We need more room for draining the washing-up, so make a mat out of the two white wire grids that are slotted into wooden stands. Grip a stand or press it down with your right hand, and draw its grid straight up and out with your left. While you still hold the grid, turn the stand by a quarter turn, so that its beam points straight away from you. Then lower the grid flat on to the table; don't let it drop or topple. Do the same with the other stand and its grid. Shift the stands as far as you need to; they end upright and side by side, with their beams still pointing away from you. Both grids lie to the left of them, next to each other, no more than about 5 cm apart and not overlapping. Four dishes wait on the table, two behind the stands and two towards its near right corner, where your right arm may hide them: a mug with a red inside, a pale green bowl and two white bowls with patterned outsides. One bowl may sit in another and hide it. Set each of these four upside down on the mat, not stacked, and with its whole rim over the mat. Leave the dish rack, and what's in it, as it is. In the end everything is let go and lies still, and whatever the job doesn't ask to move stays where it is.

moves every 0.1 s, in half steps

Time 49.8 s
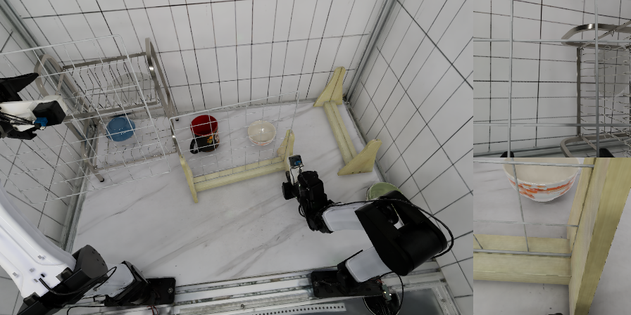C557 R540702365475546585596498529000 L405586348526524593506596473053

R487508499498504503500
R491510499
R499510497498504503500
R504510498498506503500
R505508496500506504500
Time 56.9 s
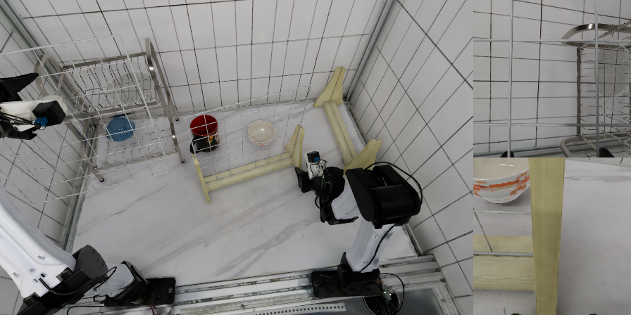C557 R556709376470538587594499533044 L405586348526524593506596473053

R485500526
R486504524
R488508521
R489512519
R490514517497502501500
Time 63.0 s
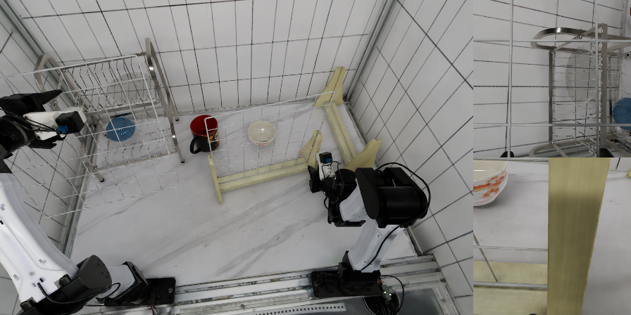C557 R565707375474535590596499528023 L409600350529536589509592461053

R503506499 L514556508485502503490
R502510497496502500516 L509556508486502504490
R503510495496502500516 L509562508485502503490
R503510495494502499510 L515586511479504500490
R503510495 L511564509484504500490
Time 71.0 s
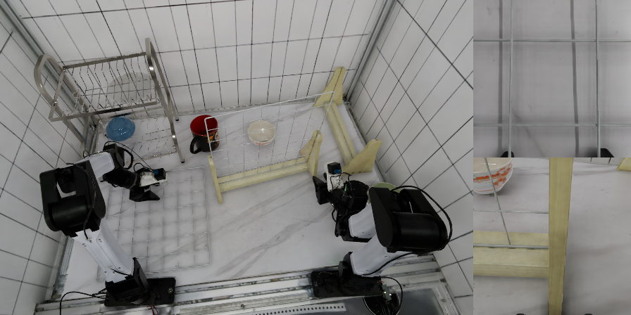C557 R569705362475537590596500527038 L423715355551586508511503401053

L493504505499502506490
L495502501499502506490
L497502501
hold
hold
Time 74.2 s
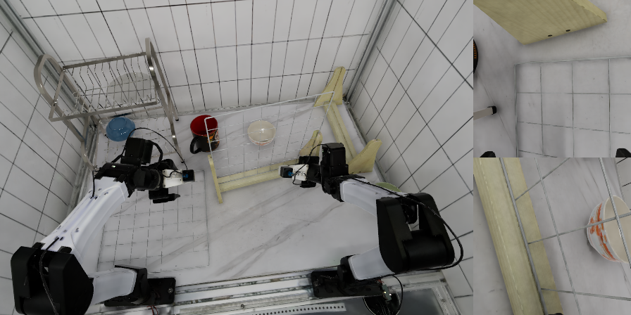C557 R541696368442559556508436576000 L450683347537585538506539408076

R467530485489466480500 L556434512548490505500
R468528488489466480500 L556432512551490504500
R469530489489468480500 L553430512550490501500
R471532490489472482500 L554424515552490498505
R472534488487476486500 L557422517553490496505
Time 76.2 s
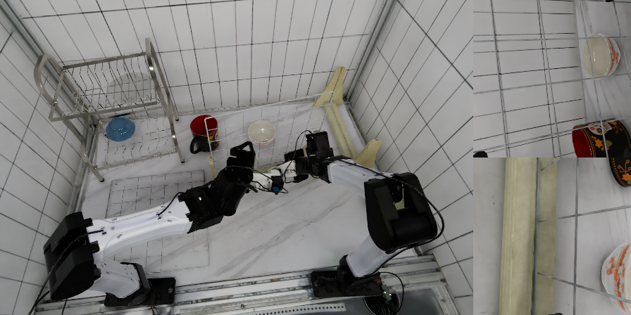C557 R533699370440569541479438576000 L507654353532529590491596472086

L550404534541492482500
L546404536539490481500
L552406537539492481500
L547414530536492482500
L524420519529494482500
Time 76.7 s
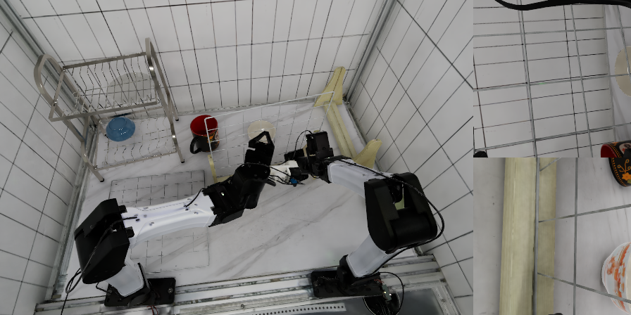C557 R533699370440569540480438576000 L517650359530517594490598486086

L518424517525494480500
L513428517523494481500
L518434517522494483500
L516442516519494483500
L513446514517494482500
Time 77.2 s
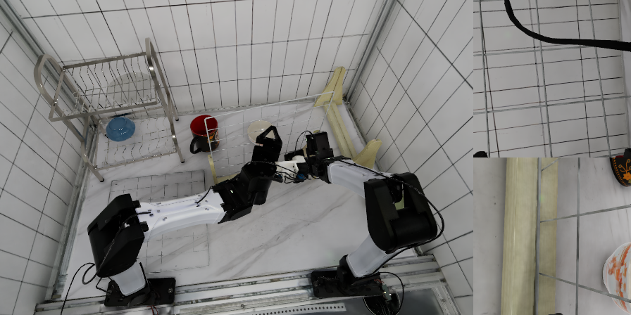C557 R533700370440569540480438576000 L522648362529511595490599492086

L511444513517494482500
L509442512517496482500
L509444512517496482500
L505444507516496481500
L500446507516496481500
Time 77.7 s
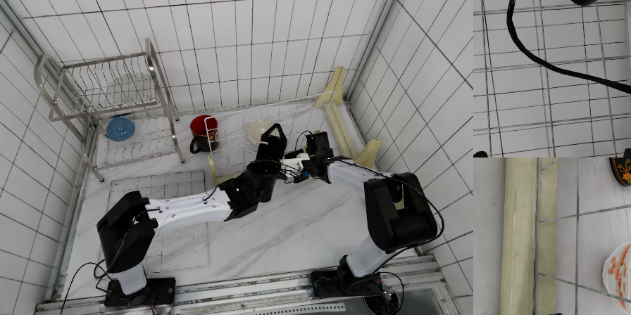C557 R533699370440569541480438576000 L525647364528508596490599494086

L495446504513496482500
L496446502513496482500
L496448502513496482500
L495450504513496482500
L496454502512498484500
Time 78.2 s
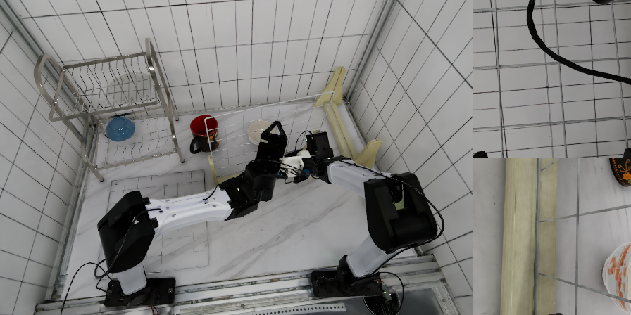C557 R533699370440569541480438576000 L525644364528505596492600497086

L497464501508498486500
L497476501506498490500
L497484501504500493500
L498492499
hold
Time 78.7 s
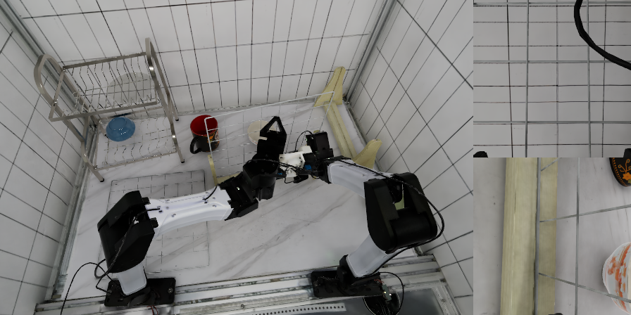C557 R533700370440569541480438576000 L524640364527500596498600501086

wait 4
L498504499
L498504499
L498504499
L498504499
L498504499
R499502506504500500500 L498502508499502502500
R497506512506502501500 L496502514502506501500
R499524509 L492504525
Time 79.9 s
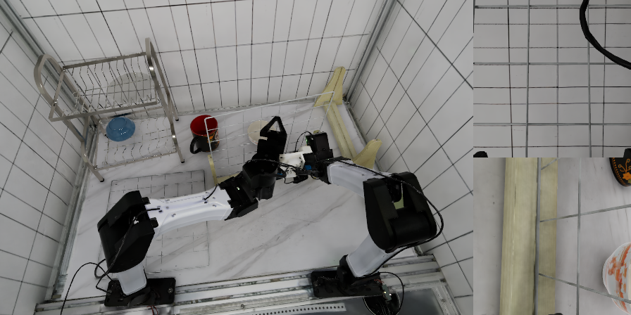C557 R533701371440568541480437575000 L525640365528500596498600501086

R500534504503504499500 L488504532
R499530502 L487500530
R500522504 L491498527503502499500
R501516510504504500500 L496498523
R504512509 L500498521
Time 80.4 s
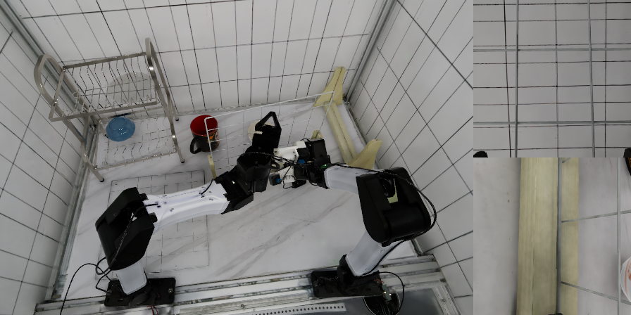C557 R533707369440569541480438576000 L522641370529500596497600501086

R505514507 L500498516501500498500
R506510506 L504498514
R508512507 L504498514
R509512505501504498500 L504498514
R508512507 L504498514
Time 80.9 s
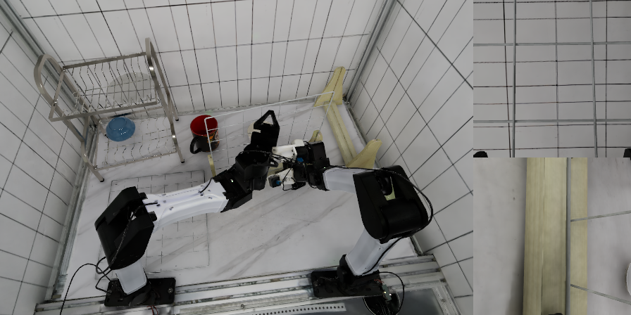C557 R533709369439568541481437575000 L521641371528500596497600501086

R508514502 L505498512
R509514501 L506498510
R510514499495504497500 L507498508
R510514499495504497500 L506500506
R510514499495504497500 L505500503
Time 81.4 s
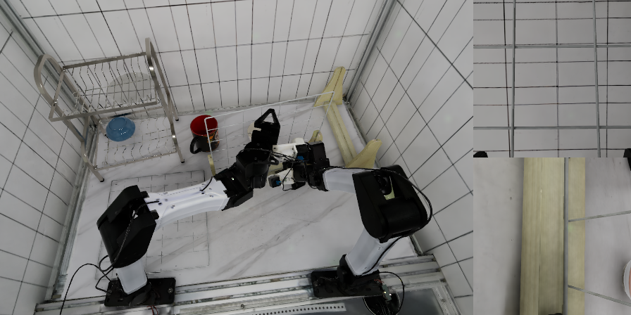C557 R532709370439567542481436574000 L522641372529500596497600501086

R508514498495504497500
R508514498493504496500
R509514496493504496500
R507514495493502496500
R509514496496502495500
R508512498496502495500
R508512498496502495500
R506512497496502495500
R506510497496502495500
R506510497496502495500
R506510497496502495500
R506510497
R506512497
R506510497
R506510497
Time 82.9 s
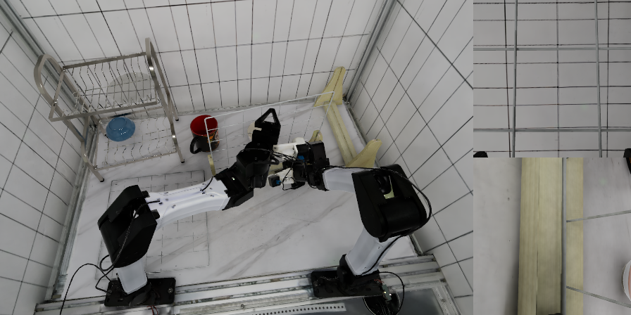C557 R532709370438567542481436574000 L522641372529499596498600501086

R507512495 L498500499501500498460
R507510495 L498500499501500498460
R506510497 L498502499500500500460
R506512497 L498500499500500500460
R506510497 L498498499500500500460
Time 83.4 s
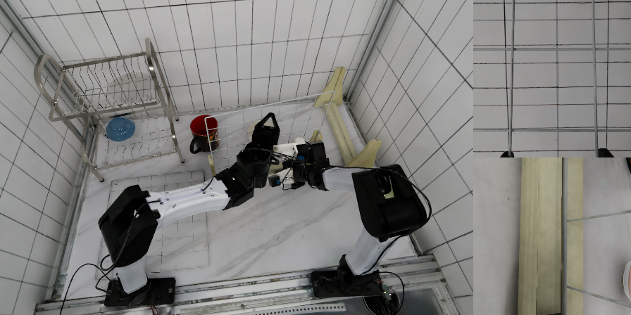C557 R532709370438567542481436574000 L522641372529500596498600501053

R506510497 L498498499500500500460
R507510495 L498494499
R507510495 L498490499
R506510497 L498478499501500498490
R506510497 L498464499
R506514497 L498444499
R506516497 L497426498
R507520495 L495408497505500496490
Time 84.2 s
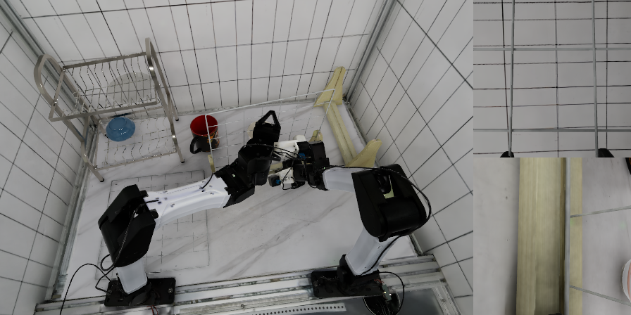C557 R532709371438566543481435574000 L522639373528502596497600499053

R507524492 L497390494506500497490
R506524490496502495500 L494378490507500495490
R507524488493502496500 L493368489508500493490
R507526483491502495500 L489366487508500493490
R507524481490502497500 L487366486508502493490
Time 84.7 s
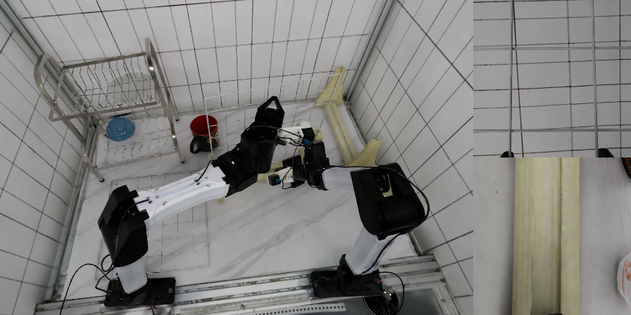C557 R532709372439565545482433572000 L523627375527503596495600498053

R507524481490500497500 L487366486508502493490
R506524478489500496500 L488364484509502492490
R505522480489500496500 L490370485509502492490
R504522477489500496500 L492388486506502494490
R506522478489500496500 L497402489
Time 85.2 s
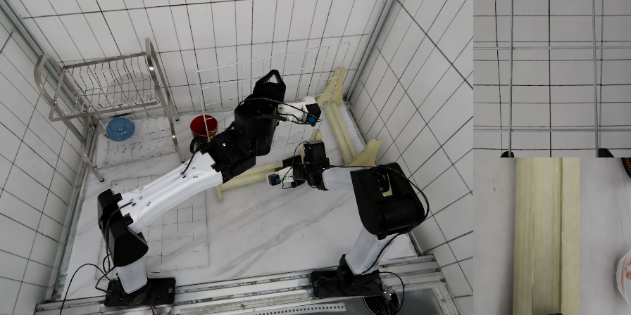C557 R533709373439565545482433572000 L521605374527499596498600502053

R506522478489500496500 L501416491
R506522478489500496500 L500422488504502498490
R506522478489500496500 L496424484
R506522478489500496500 L486432476501504498490
R506522478489500496500 L485444470498506499490
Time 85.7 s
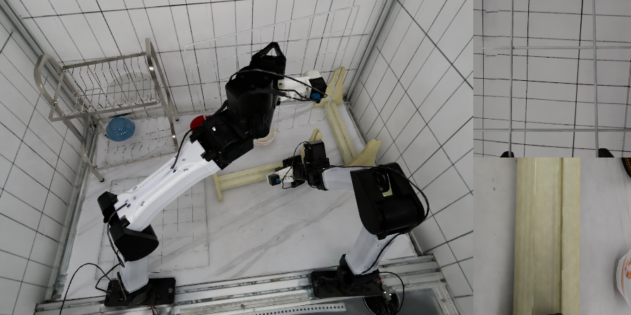C557 R533709373439565545482433572000 L519587373527494596504600505053

R506522478489500496500 L464480467486510504490
R506522478489500496500 L445508468475514507490
R508522479489500496500 L430518466470516508490
R506522478489500496500 L410518464468516502490
R506522478489500496500 L403522464466514499490
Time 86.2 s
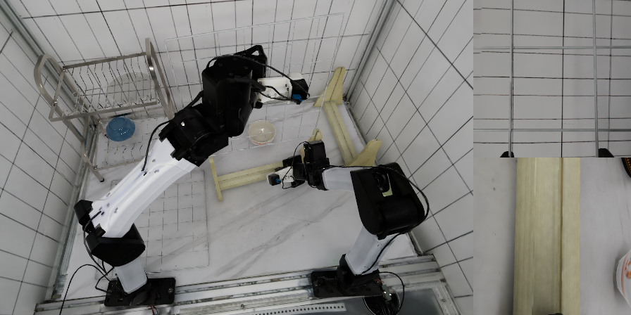C557 R533709373439565545482433572000 L509589369533508594501600491053

R506522478489500496500 L414536464463516499490
R507518476489500496500 L425550466461516500490
R507510476488500497500 L431566467458518501490
R507506476486500496500 L434574466458518501490
R505490475486500496500 L432572463459516499490
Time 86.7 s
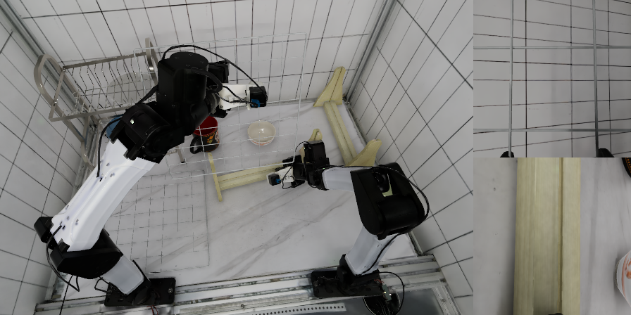C557 R533709372439566545482434573000 L492597367538528588501595469053

R502474476486500496500 L434566459460516497490
R500460479490500497500 L435560457463516497490
R500444488 L436560456463516497490
R494428499 L439564453461516496490
R486406515510498506500 L440566451461518496490
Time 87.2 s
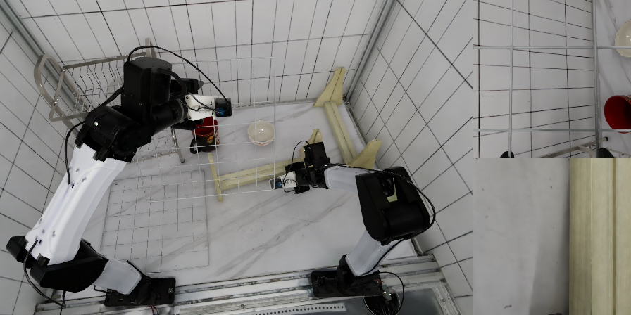C557 R537713363446578532480451585000 L477609364542547578501586448053

R475378543523496509514 L443570451459518495490
R467368557526496511508 L444570449459518495490
R463372555524496510506 L446570445462518494490
R467390545524496510500 L469550450472518496490
R461402542516496505514 L469550450472516496490
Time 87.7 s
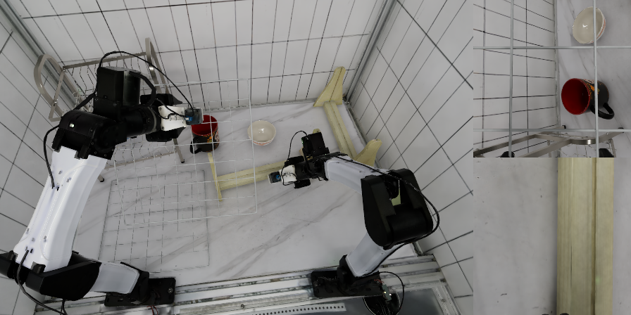C557 R536706364449582527478458588010 L464620360545561566503573431053

R456408544506498501514 L465548452472516496490
R455408550510498503509 L469546454474514497490
R455426546500500500517 L482532459480514498490
R458442533489500496517 L504516461489516498490
R449444535482500492525 L512508463492514498490
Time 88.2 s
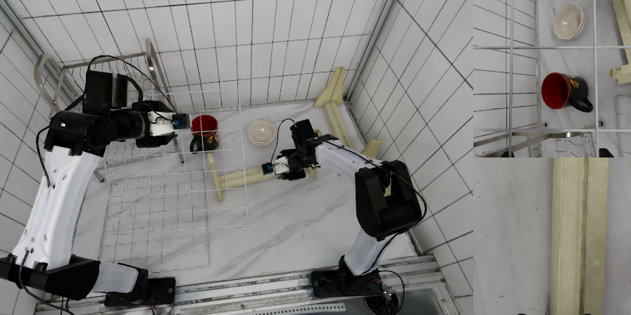C557 R531702366457589515476473593040 L458626358547566559503565424053

R447440536480502491516 L512506468494512499490
R447442532479502492525 L509506468494510499490
R450446526477504491517 L508506470496510500490
R453458526482504494520 L506504474496508500490
R454466524486502496511 L503504483
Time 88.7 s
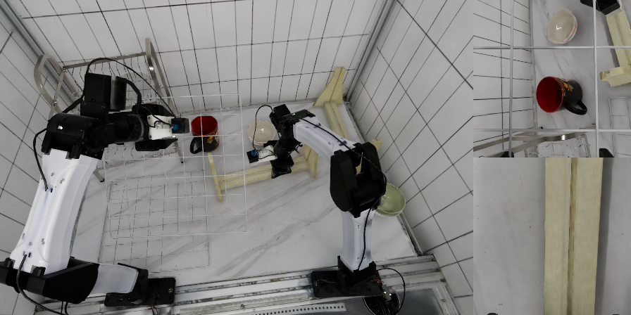C557 R525701369470595494475499597076 L459626355549567556501564423053

R463474520496502502507 L502504492
R468476523507500508500 L501504498
R472474525514500513500
R466472534519500516500
R465478535519498516500
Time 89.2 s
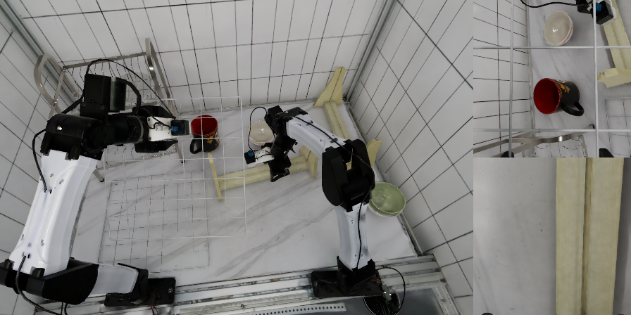C557 R525703367475596486477508597079 L459626354550567555500563423053

R466482534519498516500
R465486535519498516500
R464482537520498517500
R461474542524498519500
R460470544524498519500
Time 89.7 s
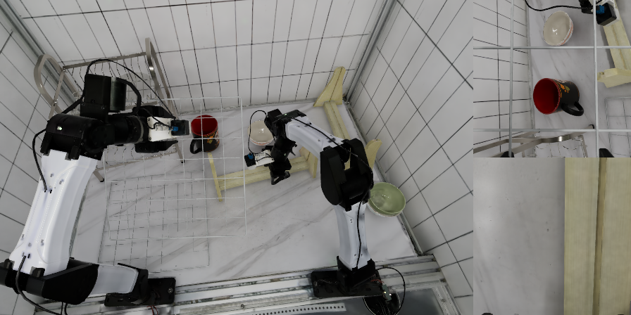C557 R526706366476596483478511597079 L459626354550567555500563423053

R459466546526498520500
R459464546526498520500
R460464544526496520500
R464464542522498518500
R468464535519498518500
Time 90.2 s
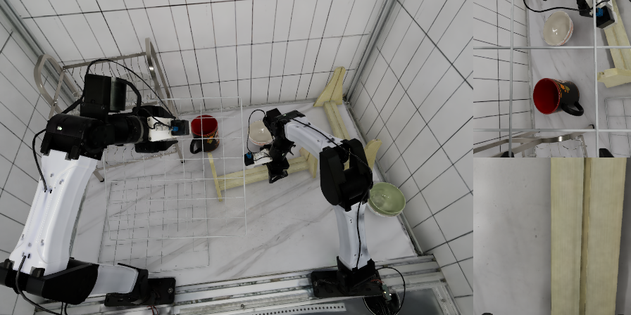C557 R523706368473596487477506597079 L459626354550567555500563423053

R476466530517498515500
R482470522512498512500
R490474513508498507500
R496482507505500503500
R503492499
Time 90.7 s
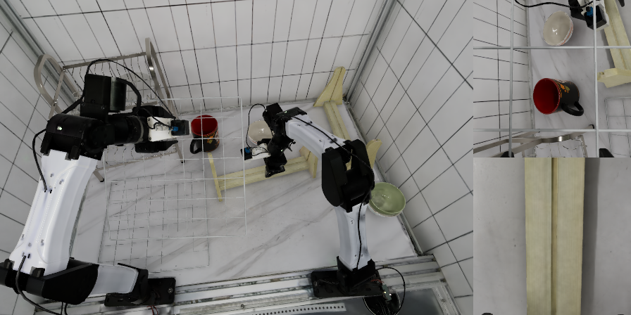C557 R520702372468594494476498597079 L459626354550567555500563423053

R504500498
R505506496
R505508496
R505508496
R505508496
R505508496
R505508496
R505508496
R505508496
R501516503500500500500
R497526510504500500500
R497542510
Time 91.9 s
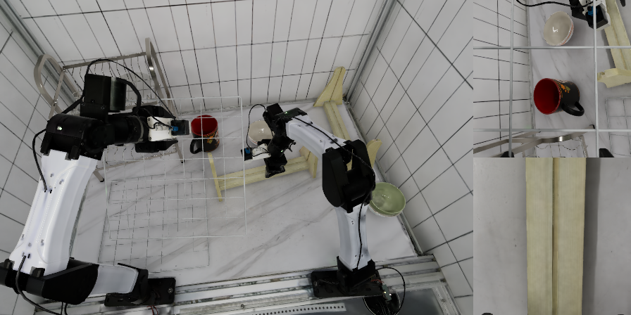C557 R520703371468594494476498597079 L459626354550567555500563423053

R494552510
R495550509
R495546509502500501500
R495542509
R497542505
